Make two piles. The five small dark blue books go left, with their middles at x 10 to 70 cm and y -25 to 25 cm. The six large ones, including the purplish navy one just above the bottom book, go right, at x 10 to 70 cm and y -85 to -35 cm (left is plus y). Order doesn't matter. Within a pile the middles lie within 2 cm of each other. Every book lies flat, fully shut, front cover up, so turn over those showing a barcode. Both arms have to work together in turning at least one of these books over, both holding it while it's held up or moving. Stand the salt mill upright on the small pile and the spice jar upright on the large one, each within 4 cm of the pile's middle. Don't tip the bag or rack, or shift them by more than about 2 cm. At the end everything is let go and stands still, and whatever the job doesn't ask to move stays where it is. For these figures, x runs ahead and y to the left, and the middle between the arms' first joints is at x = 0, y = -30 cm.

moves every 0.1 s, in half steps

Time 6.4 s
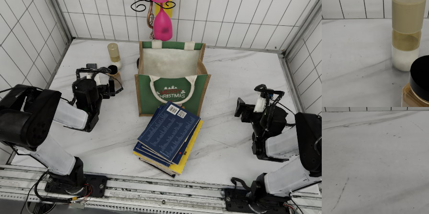C557 R595666372507527596600502492093 L442661394490525596599508508092

R478516506484488495486
R459532510469478493486
R441522515461468487478
R429506518459460486485
R426492505456458484478
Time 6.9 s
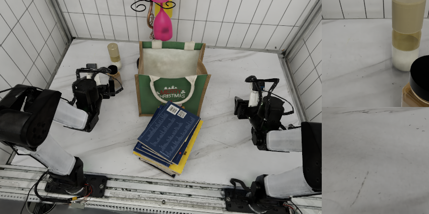C557 R588666375497540592600495505062 L442661394490525596599508508092

R425488491454456482485
R423484469452456482478
R422478455452454482485
R422468435452452484478
R423456423454452484486
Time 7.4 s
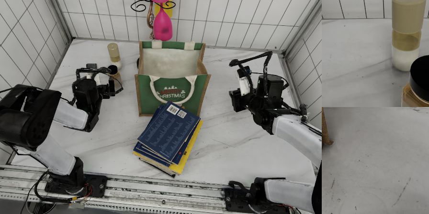C557 R574655373480558579594488532027 L442661394490525596599508508092

R419444405455448486479
R418436391455446486486
R415422375457442490484
R411410361459440492491
R414404349463438495500
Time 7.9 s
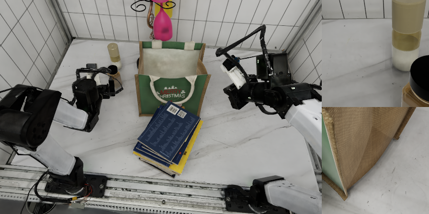C557 R560637360464571561579489560000 L442661394490525596599508508092

R420400342466438497500
R432404339468440499500
R439408337468442501500
R452416346470446501500
R461424355474450500500
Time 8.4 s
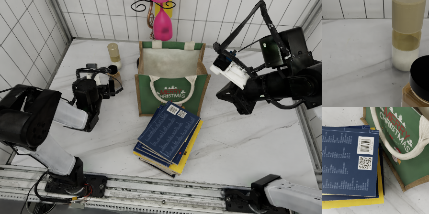C557 R545613336446575538552495585000 L442661394490525596599508508092

R472436388484460501500
R481444417492470505500
R491468449494482503500
R495486468492488503500
R496500476492492501500
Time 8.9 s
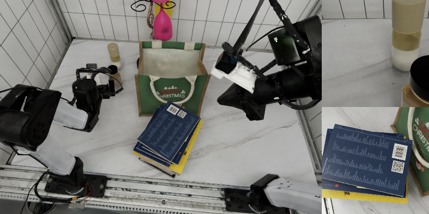C557 R541602324440575527537497593000 L442661394490525596599508508092

R496500480492494501500
R497498484494494501500
R497498484494494503500
R495496486496494502500
R497496490
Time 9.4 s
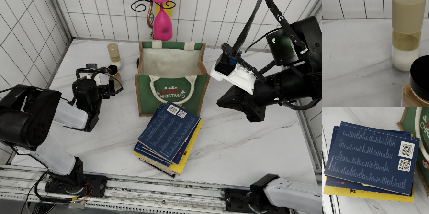C557 R541602322439576524536499593000 L442661394490525596599508508092

R497496494
hold
hold
hold
hold
R497510516490522505500 L508528481480496498483
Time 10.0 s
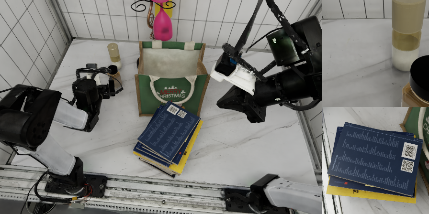C557 R540602321438575523535500594000 L442662393490526596599508508089

R495520533483544510500 L517556460459492496483
R490534541471560515500 L524554436447490495473
R486544547465570517500 L527538423445488495482
R482548550460576522500 L524518412448486499473
R480550550458580526500 L517514402448484501482
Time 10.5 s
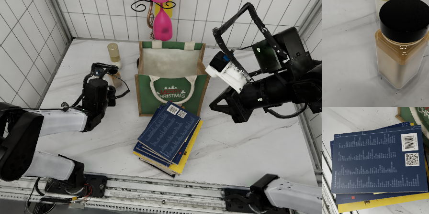C557 R537610325440576525561523576000 L450666382491550586600506507046

R480550548458582528500 L512510388448484505473
R480550546460584530500 L507502381448484507482
R480548544461584532500 L513482374452488504475
R480548544463584533500 L521464372456492502484
R480546544463584535500 L549440369459502496484
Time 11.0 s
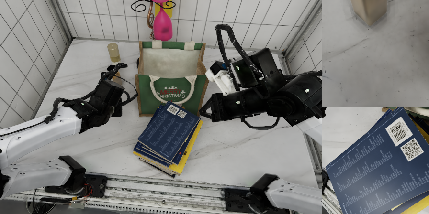C557 R533621329442576528580547538000 L458662364493569572600506504007

R478544544463584537500 L573422369461510489493
R478542544465582539500 L593424369459518492500
R476542546465580539500 L603434368456524498500
R476544548469576537500 L602462364451528510500
R473546553471572537500 L598478363452530520500
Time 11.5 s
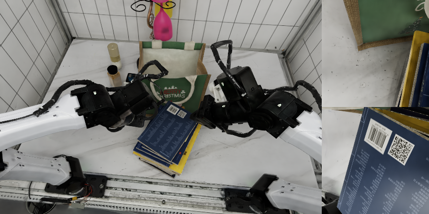C557 R529633332441574533575565487000 L485645342513582555598496482000

R473546555479562532500 L583490374462528523500
R473546559484552527500 L572492387470524521500
R482546548495536516500 L536512431483514514500
R493546533503520508500 L509528467494504505500
R500540522506512503500 L487536491
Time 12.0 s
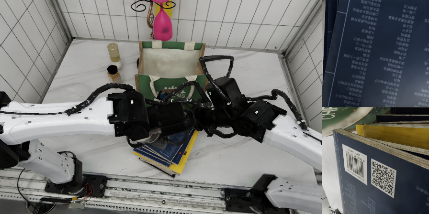C557 R525645337441572536561570461000 L502647322513592537593501464000

R504538520508510501500 L486536499
R504534518508510501500 L490522503502498498500
R506534518506510499500 L492516503
R507530515506510497500 L490520501502498500500
R509530513504508496500 L490524501501498506500
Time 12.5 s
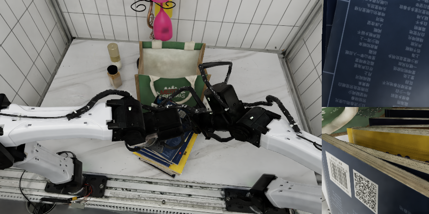C557 R524649338440570538559571462000 L501650322515591538594499465000

R511530511501508494500 L490524501501498508500
R513528509501508494500 L488524501501498508500
R515528509499508494500 L490524501501498508500
R515530507499508492500 L488524501501498508500
R517530507499508492500 L488522501499498508500
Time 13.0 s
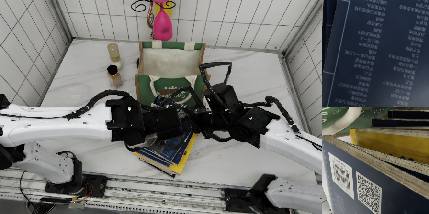C557 R524649338439569539558572463000 L501650322516591538594499465000

R517528507499508492500 L488522501499498508500
R516528505499508492500 L488522501499498508500
R516528505497508492500 L490522499499500508500
R516528505497508492500 L490522499499500508500
R518528502497508490500 L490522499499500510500
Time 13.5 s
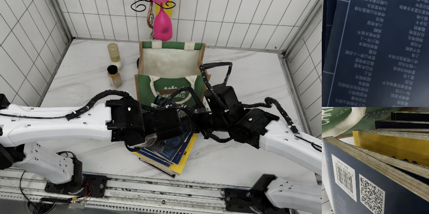C557 R523649339438568540557573464000 L501650322516591538594499465000

R518528500495508490500 L490522499499498508500
R518526500495508490500 L490522499499498508500
R518528500495508490500 L490522499499498510500
R520508498495506488500 L488502499499498510500
R522490496493506487500 L486482499499498510500
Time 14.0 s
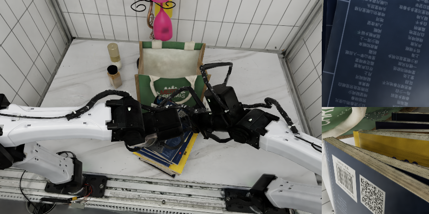C557 R523649339438568540557574463000 L501650322516591538594499465000

R524476496493506487500 L486472497499504514500
R520462496493506489500 L486464495497510516500
R520466482497502494514 L479466510494534523500
R521470470500500500511 L472472525491556533500
R529468461505500506519 L463484539485580539500
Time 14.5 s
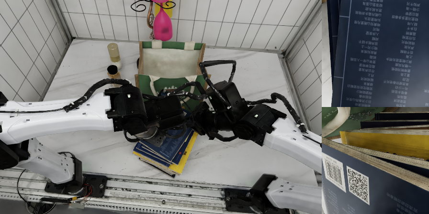C557 R528647336444574538561568459014 L500645325513594533588505452000

R532462455507500509510 L466490543482598542500
R536464449507502509517 L466500543477610538500
R537464444507502511512 L468504541473614535500
R543476440505500512517 L467508537470612525500
R547488438503500510512 L467512533466606519500
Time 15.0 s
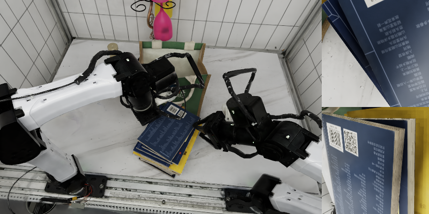C557 R534642326440569541557573462037 L495645337508598515553509416000

R547500438503500508515 L470514527469588511500
R545506438501500508509 L474514524472572504500
R539508444503500508505 L488522503482544502500
R536508453503500508500 L499530488490522499500
R531504461505500510500 L506532475494510503500
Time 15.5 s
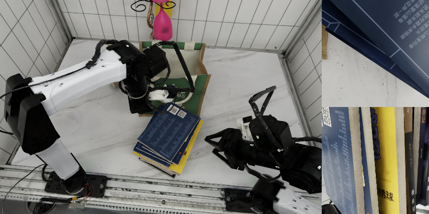C557 R543643315436564543553577464052 L491649345507600500521499402000

R527502467505500510500 L507534471492506505500
R520492472507498509500 L521512484500504500500
R514482475509496509500 L528500494504502496500
R509480485507498507500 L520498496
R505484493507500507500 L510498497
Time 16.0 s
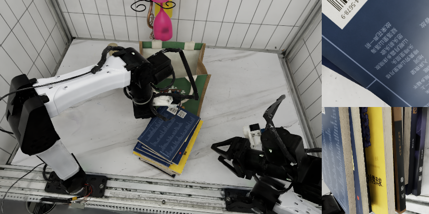C557 R547644309433560543551580467052 L494653342508600501518499402000

R504484500505502506500
R502482500505500508500 L500500496
R500482500505500506500 L500500496
R498482498505498508500 L500498496
R498482498505498506500 L500496496
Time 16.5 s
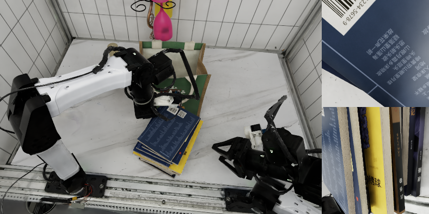C557 R548644309433560544550580467052 L495653343508600501518499402000

R498484498505498506500 L500496496
R498488498 L498498498
R498488500
R498488500
R498490500
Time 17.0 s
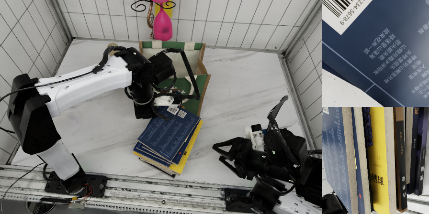C557 R547643309432559544549581468052 L495653342508600500518499402000

R498492502
R498494502
R498496502
hold
hold
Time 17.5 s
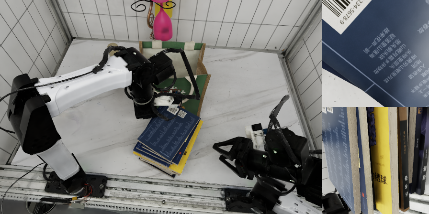C557 R547643309432558544549581469052 L495653342508600500518499402000

hold
hold
L521498490500496496500
L544498480501494494500
R498498502 L557500469499494494500
L561502462
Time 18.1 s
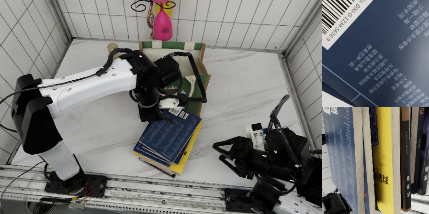C557 R547642309431557545549582469052 L499652340508600501519500402000

R493502507500502502500 L559504463498496498500
R485506513 L559504461498498498500
R480516518502502504500 L537502469496500502500
R474532520 L516498476494502503500
R474544520 L488472497494496505500
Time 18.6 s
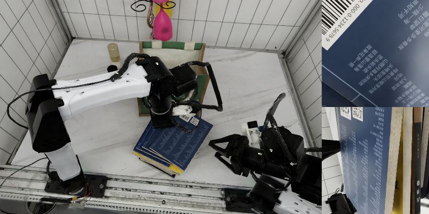C557 R544643311430555545547583471052 L508652334507600501518500402000

R474544520 L473446508494494505500
R474538522 L473408492503488492500
R470536525 L473386472508484479500
R478536520498504498500 L463362449513480467500
R483536516496504496500 L457332442518478454500
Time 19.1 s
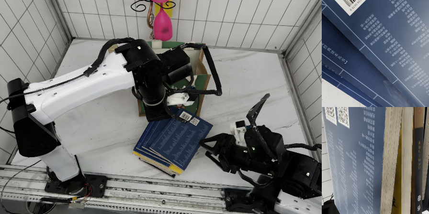C557 R539648314430556544548583471052 L505633331518598507525502403000

R493526509496504496500 L451320442519478446500
R498520504 L445326445519478442500
R502520502 L443348447513480445500
R504520500 L443364449511484447500
R504520500 L452394458506488457500
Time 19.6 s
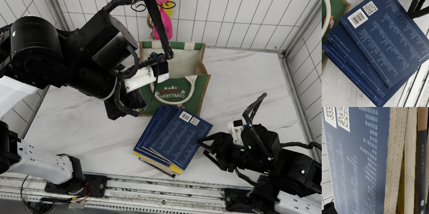C557 R537649315430556544548583470052 L494599320552582521535502406000

R504522500 L459418466505494465500
R504520500 L476458482502496480500
R504514500 L491482493501496490500
R502506500 L502494500
L504496502
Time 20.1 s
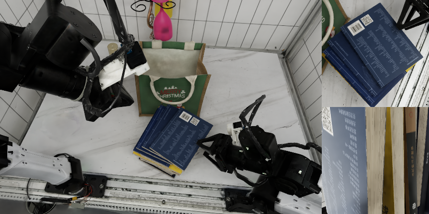C557 R538651315432558544549581468052 L490592316560577523537500407000

L504496502
L506496501
L506496501
L506496501
L504496502
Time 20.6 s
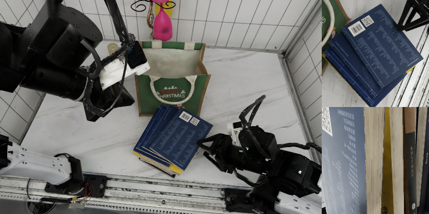C557 R538651315432558544549581468052 L490592316560576524537500407000

L502496502
hold
hold
hold
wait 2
R481482514505504506500 L522502500481492486514
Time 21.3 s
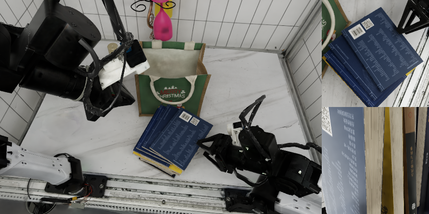C557 R538651315432558545549581468052 L491591316562575524538499407001

R462464529509508511500 L542502498463486471509
R455468534507506509500 L556498501448478456514
R455474536505506508500 L564488500441476447506
R464474529505504506500 L567478504436476437513
R472472523505502506500 L565472506432478434509
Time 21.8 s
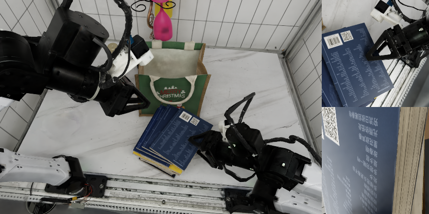C557 R532653319433559545549581468052 L498596319574566515549463421022

R481468516503502506500 L561470509430482432513
R487468511 L557466509430488432509
R493458509505502510482 L549466508428494432513
R497450506507500515482 L541466508430500432509
R493430509512500523470 L526468504432508436513
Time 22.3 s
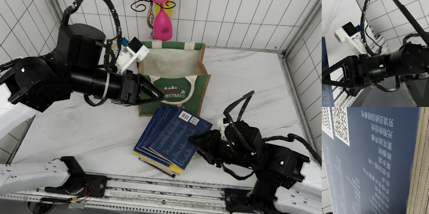C557 R531650319432557546547582469030 L506599324591540503538418457042

R489414511517500529479 L516470501436516439509
R487416511517500529475 L506474495443524447505
R489430511514500523483 L497480488450528452500
R496434500503498512490 L490488479456534462500
R497424492496496504491 L484494473461538469500
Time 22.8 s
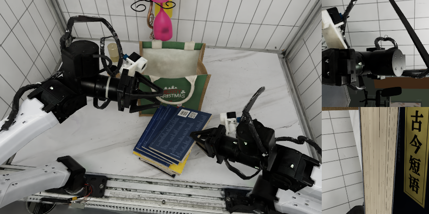C557 R530639320425544550537590475010 L506604326598514488513401492049

R494374480506486526491 L483492461470540477500
R493340470516478547491 L484496453476542482500
R510332453525472556491 L488492457489534487500
R521328438531468559491 L491486471499524488500
R524328434537468557491 L495484484503514492500
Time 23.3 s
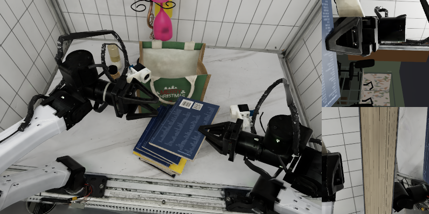C557 R532621315415527545521596483010 L504605321595502470503400504049

R522342434539470551491 L497488492503510494500
R508384451529474536491 L498494496502506498500
R497416468520478524491
R496436480516484517491
R497444486513490513491
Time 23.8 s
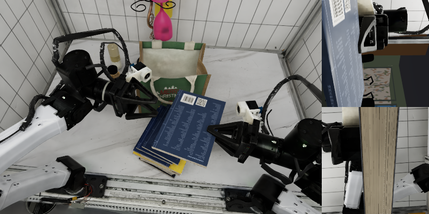C557 R534609309407508536506600495010 L504603320594500467500400502049

R499446488513492513491
R499446490513494513491
R501446492513496513491
R499446492513496513491
R501450494511496511491
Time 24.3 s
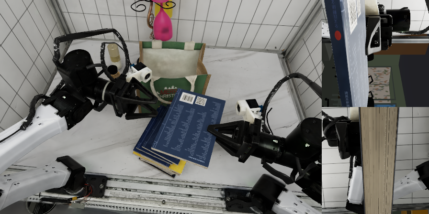C557 R534605308406505534504600497010 L504603320594500466501400502049

R502464496509498509491
R500482498504498504491
hold
R500504500
R500504502
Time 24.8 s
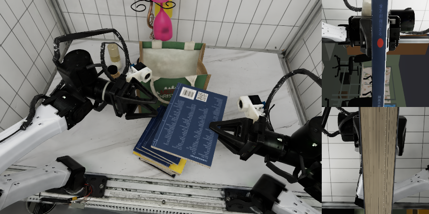C557 R534601307406500533500600501010 L504603320594500466501400502049

R502504502
R502504502
R500504500
R500504500
R500504500
R500506502
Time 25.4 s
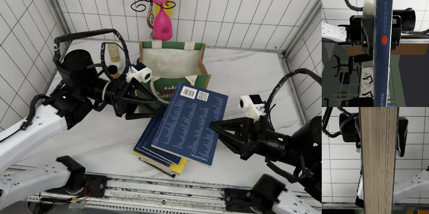C557 R534601308406500533500600501010 L504603320594500466501400502049

R500506500
R500506500
R500504500
hold
hold
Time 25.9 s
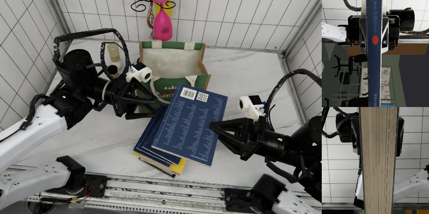C557 R534602308406501533501600500010 L504603320594500466501400502049

hold
L526492500504494498500
L554482497507490493500
L569482488505492493491
L571490482504494496491
L551494487504496496464
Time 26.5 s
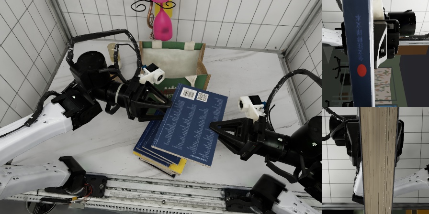C557 R534602308406501533501600500010 L513602316594500466500400501034

L533494491504498496469
R500500500504500500491 L516494497508498495474
R500504500506500497491 L508490495511500493489
R500504500533500489491 L506490495537500485491
R500504500558500479491 L506490495560500475491
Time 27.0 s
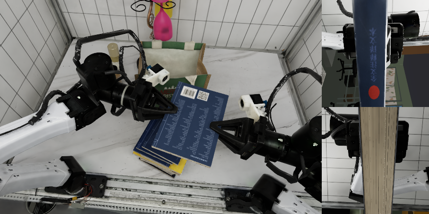C557 R534601308406501534504600508010 L515602316594500467498400493010

R500504500590500468491 L506492495591498464491
R500504500611500460491 L506492495613498456491
R498512502601500461491 L506492495607498458491
R496522502585498462491 L506494495595498463491
R498510500580500469491 L506496495586498468491
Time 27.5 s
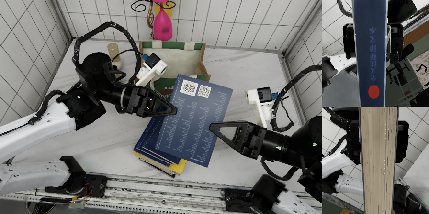C557 R534602307406501535523578559010 L515602316594499466479421442010

R498500498580500473491 L508496495582498469491
R498510500576498471491 L508496495582498469491
R496520502571498468491 L508498497580498471491
R498510500574498471491 L508498497580498471491
R498498498576498473491 L508500497580498471491
